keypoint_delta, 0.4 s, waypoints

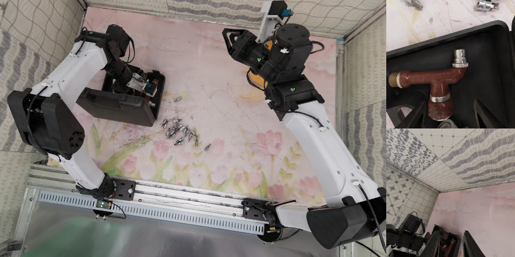R 101 453 332, -54 30 79, 67 72 18, 27. L -208 676 261, 21 97 -16, -43 -5 -90, 62. Camera 738, 0 99 17, 100 0 0

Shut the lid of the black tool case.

R484520452525564496526553474 L488435514518515542517480551
